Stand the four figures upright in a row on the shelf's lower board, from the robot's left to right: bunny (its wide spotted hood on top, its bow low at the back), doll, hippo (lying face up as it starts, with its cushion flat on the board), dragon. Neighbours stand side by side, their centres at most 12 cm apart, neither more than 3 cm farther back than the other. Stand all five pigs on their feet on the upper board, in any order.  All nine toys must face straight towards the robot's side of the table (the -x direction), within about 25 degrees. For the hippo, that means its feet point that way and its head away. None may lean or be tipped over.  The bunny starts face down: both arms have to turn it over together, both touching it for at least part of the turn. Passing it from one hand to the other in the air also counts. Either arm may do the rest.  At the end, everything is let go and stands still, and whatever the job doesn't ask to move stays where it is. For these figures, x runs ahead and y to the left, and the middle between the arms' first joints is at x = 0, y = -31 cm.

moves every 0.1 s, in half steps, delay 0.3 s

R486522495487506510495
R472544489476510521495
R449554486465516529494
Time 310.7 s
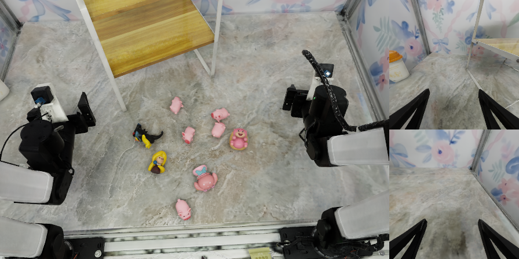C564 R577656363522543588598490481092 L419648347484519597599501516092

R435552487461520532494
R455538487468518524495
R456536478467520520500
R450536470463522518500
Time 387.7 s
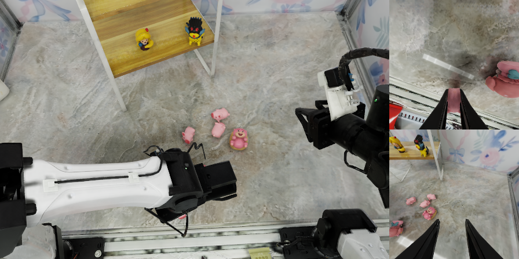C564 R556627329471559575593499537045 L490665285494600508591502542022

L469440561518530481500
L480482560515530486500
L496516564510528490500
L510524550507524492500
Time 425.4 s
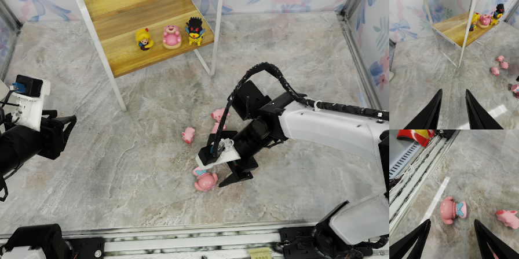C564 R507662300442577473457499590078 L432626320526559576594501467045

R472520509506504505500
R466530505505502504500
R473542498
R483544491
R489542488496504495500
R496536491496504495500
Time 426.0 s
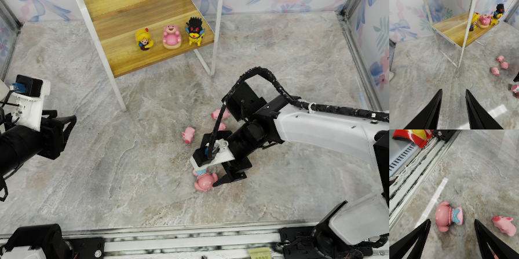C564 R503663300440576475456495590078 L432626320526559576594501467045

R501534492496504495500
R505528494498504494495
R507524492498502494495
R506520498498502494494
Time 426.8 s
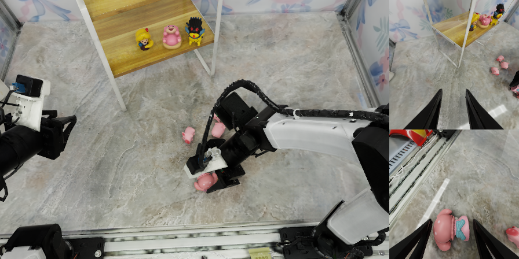C564 R500668297441576472455498589071 L432626320526559576594501467045

R507514500499502496494
R504508502500502497494
R504504502502502499494
R501500502502500499494
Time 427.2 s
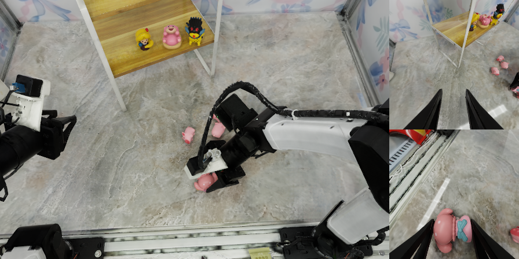C564 R500669296441576472456499590062 L432626320526559576594501467045

R501500502502500499494
R501500502502500499495
R501500502502500499495
R511482494496500495507 L513490500510508500518
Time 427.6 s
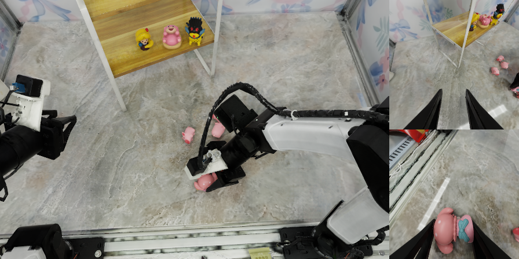C564 R501670296442576472457500590058 L432626320526559576594501467045

R520466487491500492500 L525482503520518500518
R510436490482506496500 L537474502530530500510
R496408495475512504500 L548464504540538500500
R486414501480512510500 L541462504536532501500
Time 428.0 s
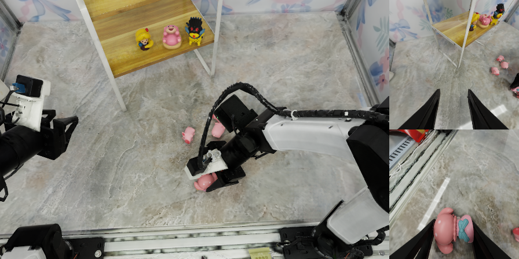C564 R501670296442577472457501590058 L433627320526559576594501467058

R468412501472516516500 L541460501537534499500
R453414498462520519500 L544458499540536500500
R453422501466518518500 L539464498536532501500
R446414506461518522500 L541462494538534501500
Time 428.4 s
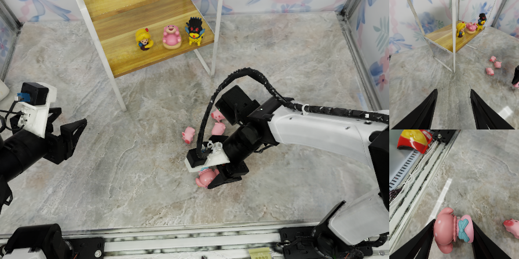C564 R501662297443576470461507592058 L437625319536549579590506456062

R445410507456520521500 L544458492541536501500
R452422506462516519500 L536464491536530501500
R452416509459516519500 L540460487537534502500
R453410514455518520500 L542456486541536501500
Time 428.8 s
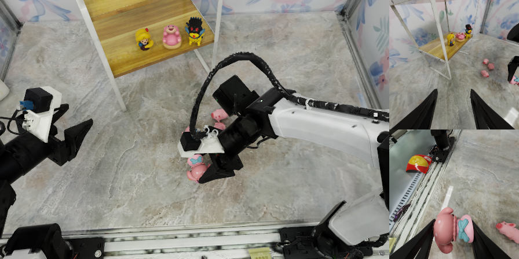C564 R496653298435568466470518594058 L441623318547538580583512446062

R461424512463514518500 L535462486534530502500
R461414515462514519500 L537462482537532502500
R463406521457516520500 L540456480540534502500
R466414521465512519500 L535464481534530502500
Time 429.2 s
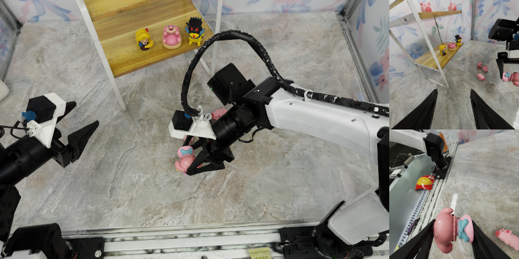C564 R490644301429559462479533592058 L446621317557527577575520437062

R463406523463512521500 L536460478534532502500
R461402522458512517500 L541456474537534502500
R466410521464508515500 L536462478532530503500
R462400519463508513500 L537466477532530503500
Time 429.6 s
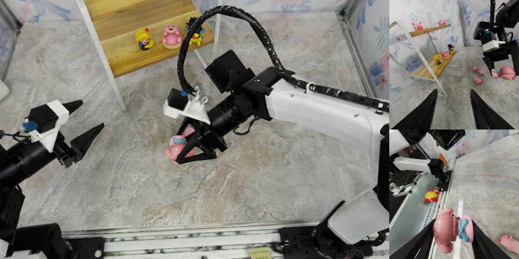C564 R485634304423550460485547587058 L449618315567518572567528431062

R460398513460506510500 L539466475534532505500
R460406508463504511500 L537470477531530504500
R458406504464502509500 L537466472532532503500
R459412499468500507500 L535466471532532503500
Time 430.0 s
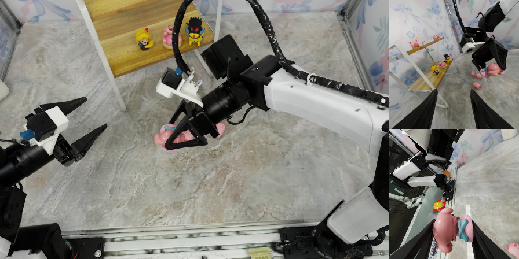C564 R481624308419541458491562578058 L453614313575509566559538429062

R458416497473498508500 L534468472531530504500
R464422495484496509500 L533470470531530504500
R470432493493494513500 L533474470528528504500
R472440493498492514500 L528476471527526502500
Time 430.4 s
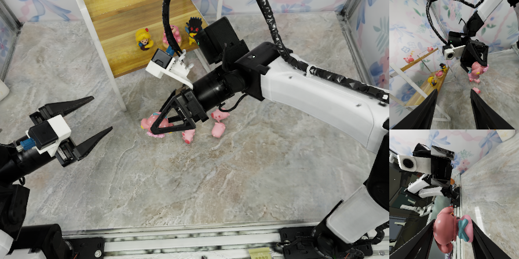C564 R475615310417534456496574567058 L457610311583502556549548427062

R477448493501490514500 L523482475522522503500
R482456496503492513500 L521488479518520501500
R489462496503492513500 L523490480514520502500
R492468493501492512500 L524492479512520503500
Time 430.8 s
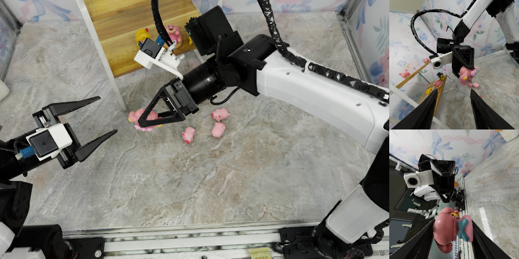C564 R471609310416532455496578563058 L461607308589497546540557428062

R492468493504492512500 L518494484508514501500
R494468495504492512500 L516492485511514502500
R494468495504492512500 L516492485511516502500
R495472494503494510500 L516494488508514501500
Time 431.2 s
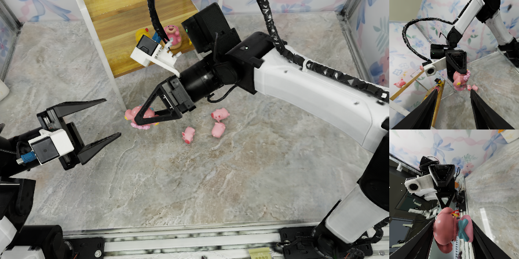C564 R470608311416531455495578563058 L463607306592495538533562428062

R498484494503494508500 L512494489506510501500
R498492497 L507492490506506501500
R498496501 L506494491
R498498501 L507494492
